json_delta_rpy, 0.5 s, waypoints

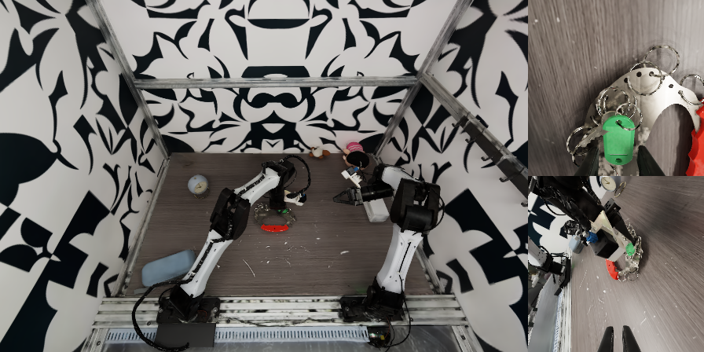R 368 -238 130, 0 94 -34, 61 -27 -75, 9. L 381 -13 33, -7 -13 -99, -100 6 6, 29. Camera -116 62 885, 62 -1 -78, -1 -100 1

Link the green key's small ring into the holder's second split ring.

{"right": {"position": {"x": -0.3, "y": -0.1, "z": -0.1}}, "left": {"position": {"x": -1.1, "y": -2.2, "z": -2.2}, "rotation": {"roll": -0.3, "pitch": -0.6, "yaw": 0.0}, "grip": 0.31}}
